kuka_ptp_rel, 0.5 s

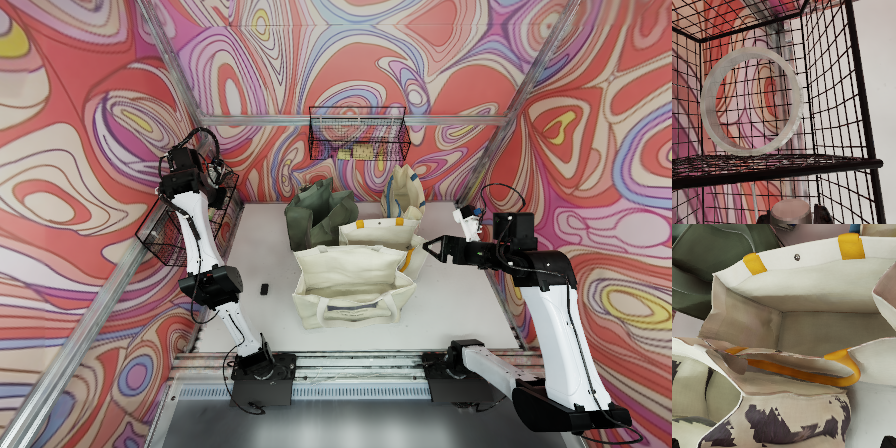R joints 3 60 83 -70 -31 11, 234 -209 349, 57 54 -62, 24 -83 -50, 92. L joints 20 114 141 -79 -1 32, 435 472 347, 58 24 -78, -7 -94 -34, 17. Camera -124 67 893, 63 1 -77, 0 -100 -1

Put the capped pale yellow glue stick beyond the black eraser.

L: PTP_REL {A1 -7.39, A2 -7.60, A3 -9.61, A4 1.64, A5 -1.39, A6 -11.95}
L: GRIP(11.2)
